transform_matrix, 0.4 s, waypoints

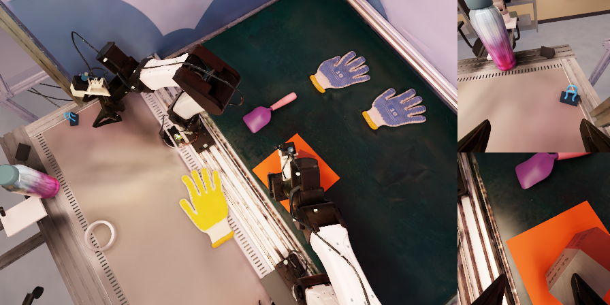R 125 -8 101, 19 55 -81, 93 -36 -2, 72. L -235 460 117, -92 6 -39, 10 99 -10, 98. Camera -103 -73 898, 16 24 -96, 83 -56 0
right matrix: 0.303 0.933 0.194 0.125 0.754 -0.359 0.550 -0.008 0.582 -0.020 -0.813 0.101; gripper: 0.072
left matrix: -0.383 0.105 -0.918 -0.235 0.137 0.989 0.056 0.460 0.913 -0.105 -0.393 0.117; gripper: 0.098

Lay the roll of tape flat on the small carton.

right matrix: 0.329 0.891 0.313 0.169 0.652 -0.454 0.608 -0.018 0.683 0.004 -0.730 0.132
left matrix: -0.351 0.020 -0.936 -0.299 0.053 0.999 0.001 0.447 0.935 -0.050 -0.351 0.132; gripper: 0.099
